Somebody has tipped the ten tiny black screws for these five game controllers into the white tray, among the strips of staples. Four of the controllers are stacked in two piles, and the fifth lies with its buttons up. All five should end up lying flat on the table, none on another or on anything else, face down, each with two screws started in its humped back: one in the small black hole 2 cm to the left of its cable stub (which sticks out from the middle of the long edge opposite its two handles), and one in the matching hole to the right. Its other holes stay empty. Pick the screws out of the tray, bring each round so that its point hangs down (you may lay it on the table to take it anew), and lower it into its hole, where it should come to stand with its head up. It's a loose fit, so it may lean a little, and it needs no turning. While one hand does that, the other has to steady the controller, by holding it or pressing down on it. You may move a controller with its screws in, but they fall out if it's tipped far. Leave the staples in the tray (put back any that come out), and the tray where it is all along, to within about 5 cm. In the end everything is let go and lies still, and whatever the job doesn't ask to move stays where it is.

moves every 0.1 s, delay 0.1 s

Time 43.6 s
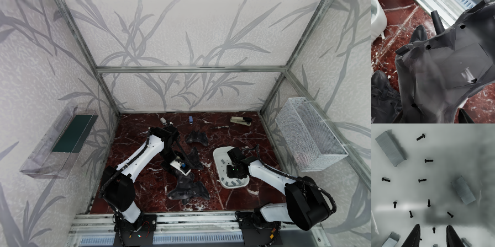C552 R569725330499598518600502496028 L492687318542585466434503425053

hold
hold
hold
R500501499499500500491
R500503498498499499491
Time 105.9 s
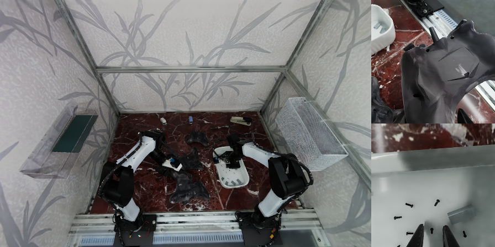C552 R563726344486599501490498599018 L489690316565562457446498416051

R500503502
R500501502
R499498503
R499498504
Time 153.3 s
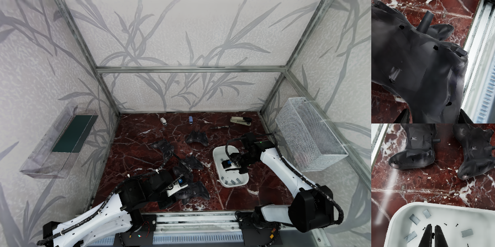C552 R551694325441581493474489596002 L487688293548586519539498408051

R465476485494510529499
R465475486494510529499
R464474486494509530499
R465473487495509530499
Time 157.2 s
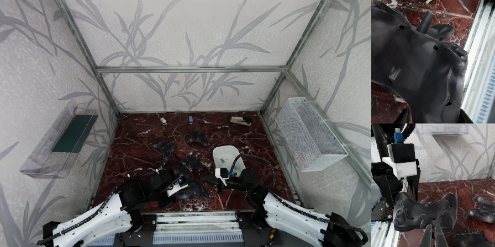C552 R516674307401504514514499599002 L487688293548586519539498408051

R483490508503503504499
R483485507504503505499
R482483508505502506500
R481482509505502506500
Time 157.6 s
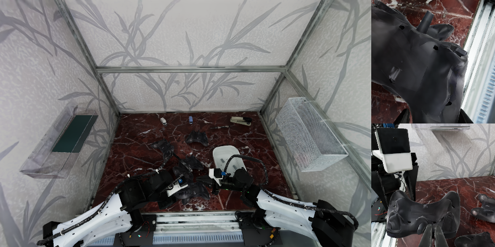C552 R511678308401505514514500599002 L487688293548586519539498408051

R483484507504501505499
R485486505503501504499
R488487504502500503500
R489490504
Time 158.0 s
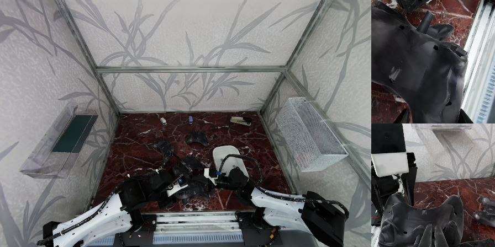C552 R507678309401505514514500599002 L487688293548586519539498408051

R491489504
R493491503501501502500
R494492503
R495495504500501501500
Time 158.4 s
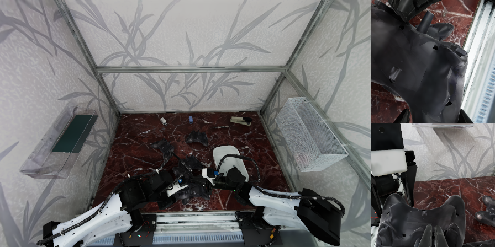C552 R505679309401506513513501599002 L487688293548586518539498408051

R495495504
R496494504 L502499502
R496493504 L502499502
R496493503 L502499502
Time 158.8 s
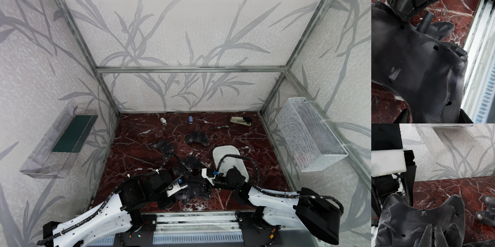C552 R505680309401506513513501599002 L486688293547586518539498408051

R496493503 L502499502
R496493503 L502499502
R496494503 L502499501
R498497502
hold
L498502499
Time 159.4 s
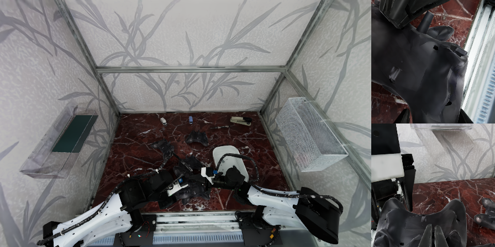C552 R504678310401505514514501599002 L487687294549585519539498408051

L498502498
L498502498
L498502499
L497502499
L498502499
L498502499
R501501500 L498502499
R502503501500500499500 L498502499
R502504501 L499502499
R502505501
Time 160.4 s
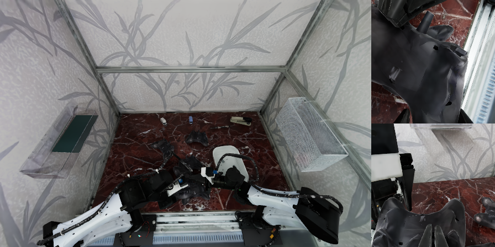C552 R504679310401505514514501599002 L487687293549585519539498408051

R501505500499500498500
R501507500
R501506500
R501504500
R501504500
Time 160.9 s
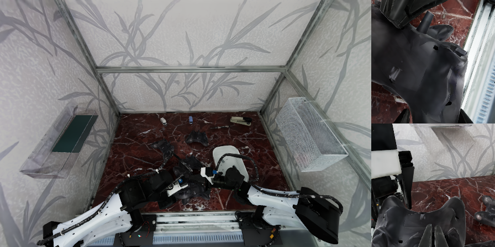C552 R504679310401507514514502599002 L487688293549585518539498408051

R501504501
R502504501
R501504500
R501503500
R501503500
R501502500
R501502499
R501502499
R501502499
R501502500
R501502499
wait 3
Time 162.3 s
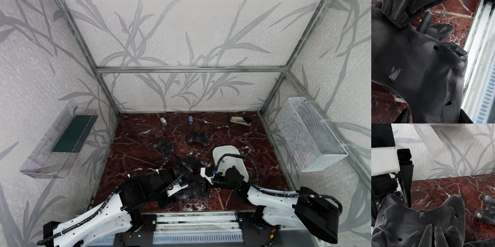C552 R504680310401508514514502599002 L487688293548586518539498408051

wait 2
R500499500500500500514
R500499500500500500508
R500499500500500500505
hold
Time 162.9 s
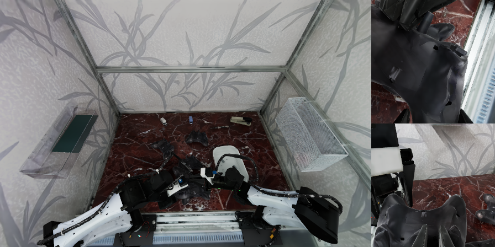C552 R504680309401508513513502599010 L487688293548586519539498408051

hold
hold
hold
R500498501
R500498500501500501500
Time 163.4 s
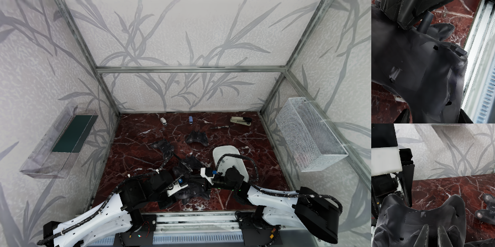C552 R504681309401508514514502599009 L487688293548586518539498408051

R500493500502500502500
R501488500503500503500
R504485500503501504500
R508484499504501505500
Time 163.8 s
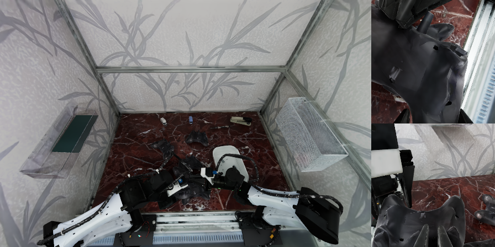C552 R504679309401506514514501599009 L487688293548586518539498408051

R520487498502501503500
R531492496
R534502499498501493500
R531514501495500485500
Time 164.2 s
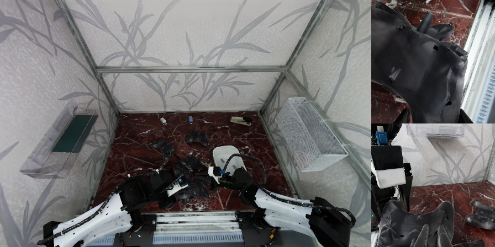C552 R512673311402501519519498598009 L487688293548586518539498408051

R527529504490500476500
R526534506488500473500
R527532505487499472500
R529533502487499472500
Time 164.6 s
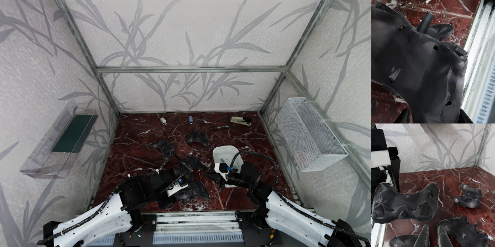C552 R522676315405518525525497597009 L487688293548586518539498408051

R530532500487498472506
R530532498487498473506
R531531498487498474506
R532530498487499474500
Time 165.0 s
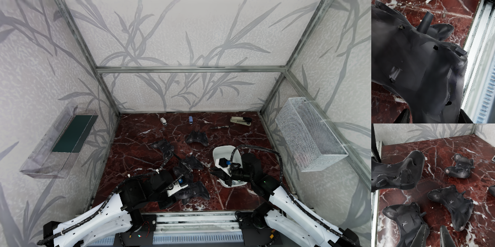C552 R531683320415545526529499596014 L487688293548586518539498408051

R533527499488500474500
R533525501489500474500
R534524502489501475500
R535525502489501475500
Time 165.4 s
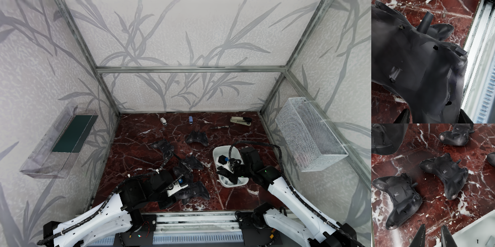C552 R541690323429567524532500595016 L487688293548586518539498408051

R535524502489502474506
R535524503490502474506
R535527503490502474505
R535532504490503475500
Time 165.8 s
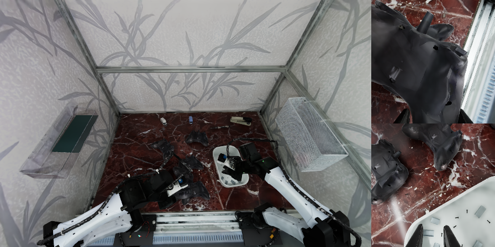C552 R550697326449584520535499594022 L487688293548586518539498408051

R528539501491502478500
R521542500492502482500
R515541499494501486500
R510532498495501490500
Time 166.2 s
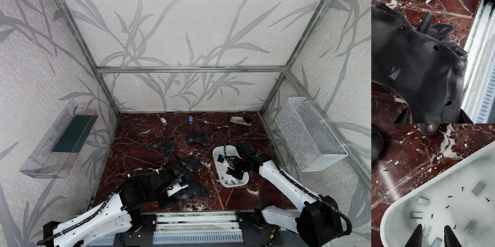C552 R558708328469594516538497592023 L487688293548586518539498408051

R505527498496500494500
R501523498498500496500
R500525496497500497500
R499524494496500497500
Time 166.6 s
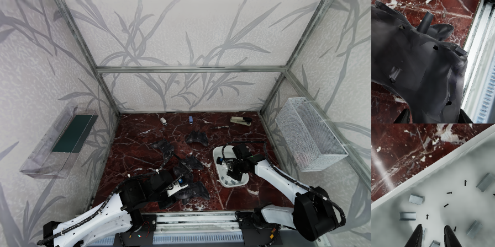C552 R561716329476596515539495592023 L487688293548586518539498408051

R499520496496501498500
R498517496496501498500
R499515494496501498500
R499515493496500498500
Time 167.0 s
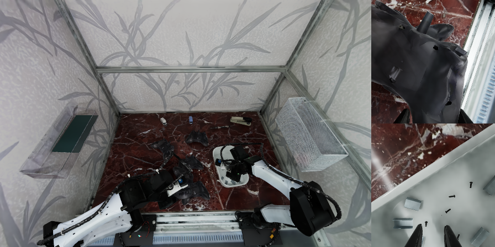C552 R560721330478596515538494592023 L487688293548586518539498408051

R500516492495501498500
R500516492495501499500
R499513492495501499500
R499509492496500499500
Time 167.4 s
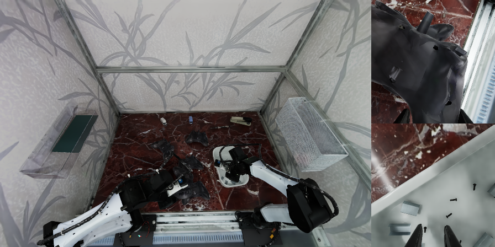C552 R560723330479597515539494592023 L487688293548586518539498408051

R499507492496500499500
R500507491495500500500
R500507491495500500500
R500507490495500500500
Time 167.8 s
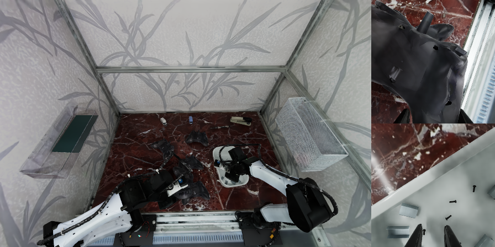C552 R560724330479597516539493592023 L487688293548586518539498408051

R500506491495500500500
R499504493496500500500
R499502495497500500500
R499500495
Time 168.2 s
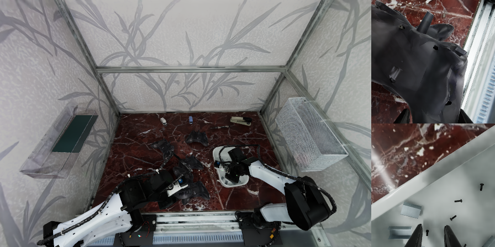C552 R561725329480597513539495592023 L487688293548586518539498408051

R499499497
R499499498
hold
hold
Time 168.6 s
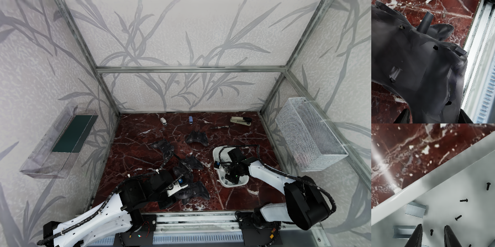C552 R560726327480597511539497592023 L487688293548586518539498408051

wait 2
R500499502
R500499502
hold
R500499502
R500499502
R500500501499502500496
R500502501498505500500
R501503501497507500491
